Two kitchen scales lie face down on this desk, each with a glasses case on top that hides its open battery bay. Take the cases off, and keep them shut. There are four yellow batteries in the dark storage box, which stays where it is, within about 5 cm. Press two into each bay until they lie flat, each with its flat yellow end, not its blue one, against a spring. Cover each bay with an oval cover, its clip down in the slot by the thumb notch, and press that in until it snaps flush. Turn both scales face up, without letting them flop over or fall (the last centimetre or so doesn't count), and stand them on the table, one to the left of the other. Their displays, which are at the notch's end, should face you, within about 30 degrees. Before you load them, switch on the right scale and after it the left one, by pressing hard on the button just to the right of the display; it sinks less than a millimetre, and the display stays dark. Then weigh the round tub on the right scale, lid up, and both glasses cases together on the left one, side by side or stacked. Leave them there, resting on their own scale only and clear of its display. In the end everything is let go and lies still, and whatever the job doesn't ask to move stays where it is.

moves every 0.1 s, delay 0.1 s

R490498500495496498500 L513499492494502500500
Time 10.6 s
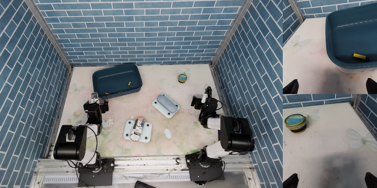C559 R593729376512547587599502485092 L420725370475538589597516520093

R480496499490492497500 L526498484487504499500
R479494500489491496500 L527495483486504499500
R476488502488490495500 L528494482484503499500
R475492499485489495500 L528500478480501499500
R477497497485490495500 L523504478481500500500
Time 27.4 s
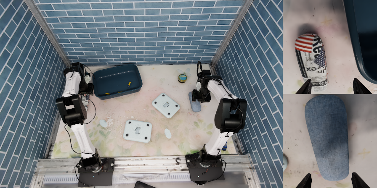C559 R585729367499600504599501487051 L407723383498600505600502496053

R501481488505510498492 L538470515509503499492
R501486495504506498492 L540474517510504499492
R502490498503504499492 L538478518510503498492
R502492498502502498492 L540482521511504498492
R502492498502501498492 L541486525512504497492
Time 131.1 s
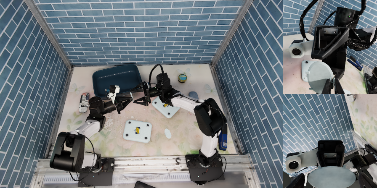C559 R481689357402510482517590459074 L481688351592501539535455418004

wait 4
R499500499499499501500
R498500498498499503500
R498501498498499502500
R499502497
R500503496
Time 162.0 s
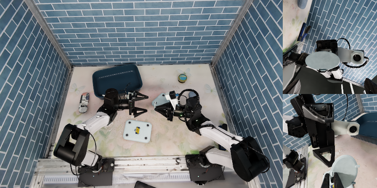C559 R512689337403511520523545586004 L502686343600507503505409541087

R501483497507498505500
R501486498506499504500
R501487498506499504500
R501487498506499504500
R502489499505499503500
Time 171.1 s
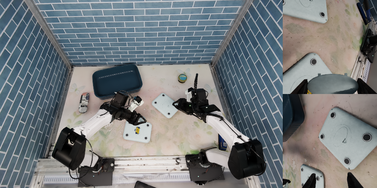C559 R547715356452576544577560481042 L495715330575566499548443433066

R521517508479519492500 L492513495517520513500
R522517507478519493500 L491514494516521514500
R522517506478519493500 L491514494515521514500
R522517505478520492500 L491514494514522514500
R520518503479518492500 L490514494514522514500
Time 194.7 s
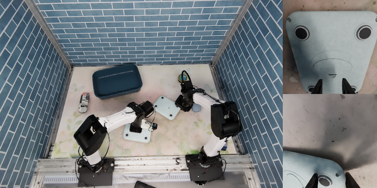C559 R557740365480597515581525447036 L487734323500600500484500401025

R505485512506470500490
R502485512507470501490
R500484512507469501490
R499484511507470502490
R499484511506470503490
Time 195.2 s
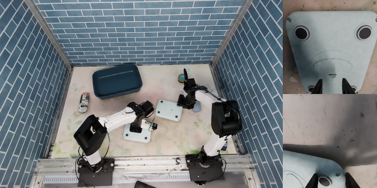C559 R559739366479597512595523478036 L487734323500600500484500401025

R497484511506470504490 L507497501504505496500
R496484510506470504490 L514495503508511491500
R494484509507470505490 L521492504511515487507
R493483508507470506490 L527489506513518485507
R493483506506471506490 L531488507514520484508
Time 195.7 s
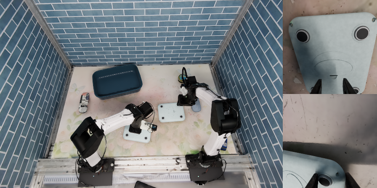C559 R559738367476597508596523514036 L489733324508599507474509404031

R492483506506471506490 L532489508515520483500
R491483505506471507490 L532489508515520483506
R490483503505471508490 L533487508515520482500
R489483501505471508490 L535486508515521481506
R489483500504471508490 L536485508515521481505
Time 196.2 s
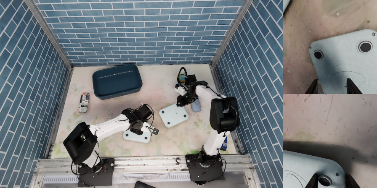C559 R557737367473596503585523548036 L496731325528594518457529415039

R488482498504472509490 L536484508516521481507
R486482497503472510490 L537482507516522481505
R485482494503472510490 L537481506516522480506
R484483492502471510490 L538480506516522480500
R485483490502472510490 L537479507516522479506
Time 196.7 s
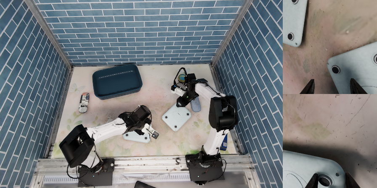C559 R556735365470595497563522574036 L505729327549584522445549433049

R484483489501472510490 L537478507517521479505
R483482486500472511490 L536478506517521479500
R482482485499472511490 L535478507517521479500
R483483483499472511490 L535478507517521479500
R484483481498472510490 L534480507516521480500
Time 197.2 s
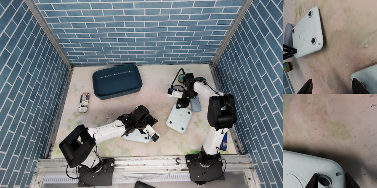C559 R553734362468594489532522592036 L515724328570568521444571457053

R485483478497472510490 L533484505516521481500
R486482477497473510490 L532484504516521481500
R487482475496473510490 L531484503516521481500
R487482474495473510490 L530484502516521481500
R489483480495481509490 L530489502514519482500
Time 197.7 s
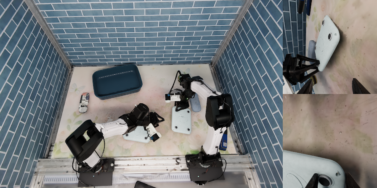C559 R550733356470593478497522598036 L524722330585552512451585482053

R492485485495489507490 L530492502513517484500
R495485489494496506490 L525491503510512487500
R496486491494499505490 L522491504508508489500
R496486492494501505490 L520490505507505490500
R496486492494502505490 L519495505505503492500
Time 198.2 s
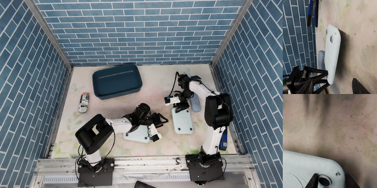C559 R549732354470592475485521597036 L530724330590542504458590494053

R497488492494502504490 L517498504504503494500
R498491491495502502490 L516498504504502495500
R499495492496501501490 L516498503503502495500
R501498494 L516499502503502495500
R501499497 L515500502503502496500
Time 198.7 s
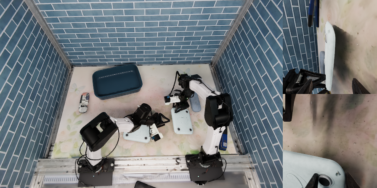C559 R547729352466590471485525596036 L532727331591541504459591496053

L513497503503501496500
L512495503503501496500
L510493504503501496500
L510494504502501496500
L509495504502500496500
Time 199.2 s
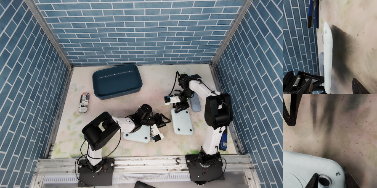C559 R547729352466589470485526595036 L533727331591541503460591497053

L509495503502500496500
L507496502502500497500
L505496501
L503497502
hold
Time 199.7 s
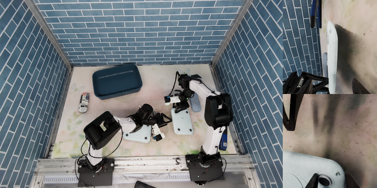C559 R547729352466589470485526595036 L536726331593537504463593500053

hold
L499502500
R500499502 L499502500
R500499502 L499502500
L499502500
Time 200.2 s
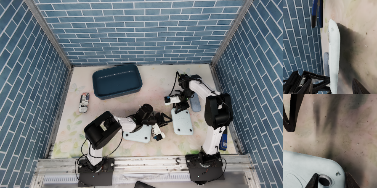C559 R548729352466589470485526595036 L536726332593537504463593499053

L499502500
L499502500
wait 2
L507506498500500498500
L514511496501500496500
L519512497502500495500
L521506500502499495500
L516494504503499494500
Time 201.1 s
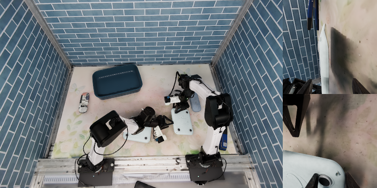C559 R547729352466589470485526595036 L539733329593537503463593498053

L516489507504499494500
L515491505503499496500
L515496504502499498500
L510498502
L508499503
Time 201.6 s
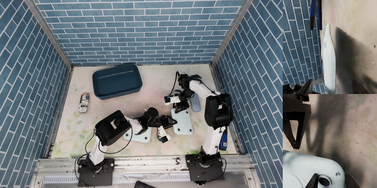C559 R547729352466589471485526595036 L545732330594534504466594501053

L508500503
L510500503
L511500502
L509499502
L506499502
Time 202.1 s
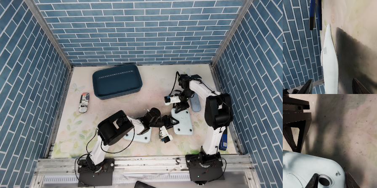C559 R548729352466589471485526595036 L548733331594534505466594501053

L503498502
L502498502500500499467
L501499502500500499467
L501499502500500499482
L501498501
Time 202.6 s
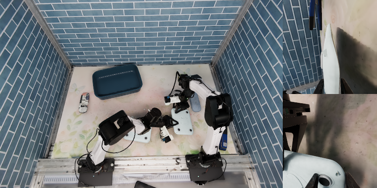C559 R548729352466589471485526595036 L548733331594534505466594500021

L501497501
L501497501
L501497501501500499479
L500499500500500500479
L500500499500500500487
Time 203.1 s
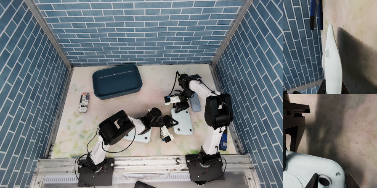C559 R548729352466590471485526596036 L549732331594533505467594501014

L500500500500500500487
L500500500500500500487
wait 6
R500500500500500500517
R500500500500500500517
R500500500500500500515
L501493501
R500503500 L502489501503500497490
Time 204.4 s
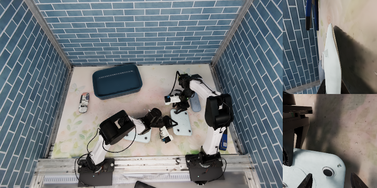C559 R548728352466590471486526596051 L548735331593536505464593498014

R500504500 L502489501503500497490
R500504500 L502489501503500497490
R500503500 L502490502503500497490
R504492503 L502490502503500497490
R509481507 L502490502502500497490
R517470510500502500500 L502490501502501497490
R524466510499504499500 L502491500502501497490
R524472503497504498500 L502491500502501497490
R530478499497507497500 L498481502501501499490
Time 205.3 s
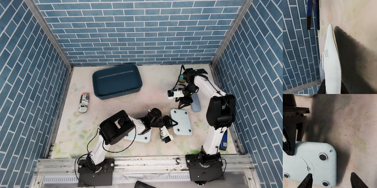C559 R553717358464590477491521597051 L549734331594534505466594499014

R535483498498511497500 L494471505
R533487498498511497500 L493470504
R535483501501515496500 L490466507499502502490
R536481503502518496500 L487470509498502505490
R527484502502514496500 L490482506497502506490
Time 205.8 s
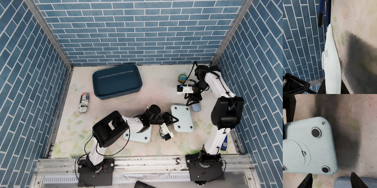C559 R565712359462591482508523597051 L546722333594532506467595501014

R527486503502517496500 L490477506497502506490
R524488503502519496500 L489473505496503506490
R524489504502523496500 L491481502477496505490
R524490505503525495500 L494488501459489502490
R521494505503526495500 L497498498443483501490
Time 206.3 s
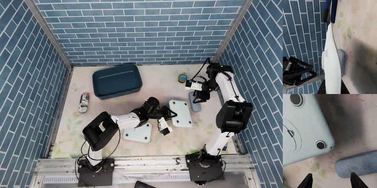C559 R575706361462592495533519592051 L544711337594534507466594489014

R517498506503526495500 L498506496434480501490
R515500507503527495500 L498505497430478501490
R514500508503528495500 L499502498429477500490
R513499509504528495500 L500501499428476500490
R513499510504529495500 L500500499428476499490
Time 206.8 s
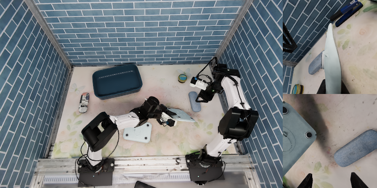C559 R579704361467594507561515578051 L543712335593537506482558420014

R514499510505529495500 L500499499428476499490
R514499511505529495500 L501498500429476498490
R514499511505529495500 L501498500429475498490
R515499512505530495500 L501498500428475498490
R514499512505530494500 L501498500428475498490
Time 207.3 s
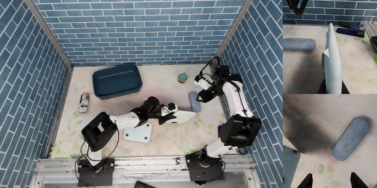C559 R582703361476595519584511554051 L543711335593537506513481403014

R514498511505530494500 L501498500429475498490
R514498512506530494500 L501498500429475498490
R513497512506529494500 L501498500429475498490
R513497512507529494500 L501498500429475498490
R514497512507529494500 L501498500429475498490
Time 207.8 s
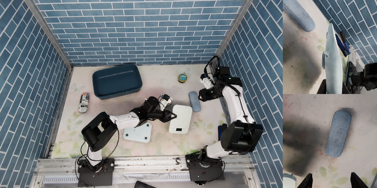C559 R586703362489596527597505522051 L544711335592538506536418455014

R511498511506522495500 L496512504448482499490
R509498511505514496500 L492525508467489500490
R506498511505508497500 L488538512482495500490
R505499510505504497500 L485552513488498502490
R504499510505502497500 L486558509491500503490
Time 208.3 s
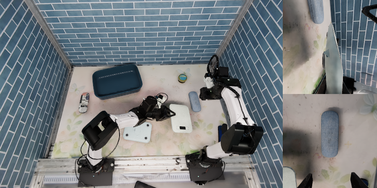C559 R588702363496596529600502505051 L541715340593536507536407496014

R503499510505502497500 L488553505493501503490
R502498508504501498500 L493541501495502501490
R501498506503500499500 L496532499497503500490
R501499503 L497529498497503500490
L497530496497502500490
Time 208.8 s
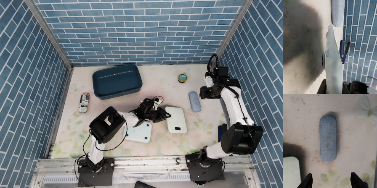C559 R588702365498594533600501504051 L538727342593537507537407499014

L496527496496502501490
L496524495496502502490
L496519496496502502490
L496517496496502502490
L497519496495502504514
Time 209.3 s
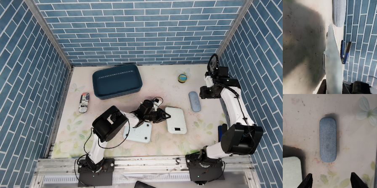C559 R588702365498594533600501504051 L539729342593535507536407498014

L497521496495501507509
L498521496495501509521
L499523497495500511512
L500523497495500513522
L500524498496500515515
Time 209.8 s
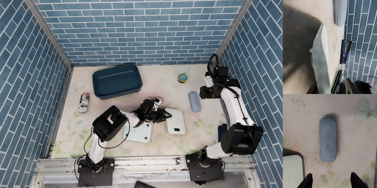C559 R588702365498594533600501504051 L539730342593538505538407499042

L499525497496500515518
L498525496496499515511
L496525494496499513506
L495524494496499511500
L494522495496500514500
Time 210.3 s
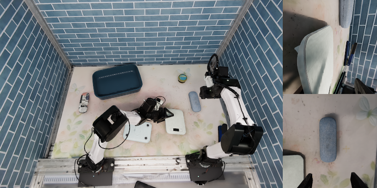C559 R588702365498594533600501504051 L540732343590544506544410499060

L492521496497500518500
L491520496497500522500
L488520495497499523500
L484519494496499525500
L480519493496499527500
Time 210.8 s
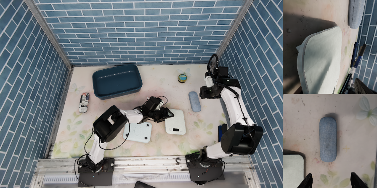C559 R588702365498594533600501504051 L540734343582556505556417500060

L475518493496499528500
L472518491496499527500
L472517490496499524500
L473516490496500520500
L475514490497500516500
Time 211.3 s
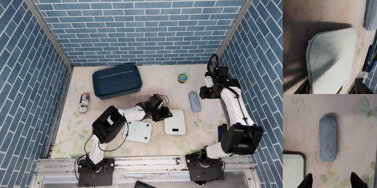C559 R588702365498594533600501504051 L536736344570572505572430502060

L476510490497500514500
L476509491497500513500
L474513490496500514500
L475517489495500514500
L477518489495500513500
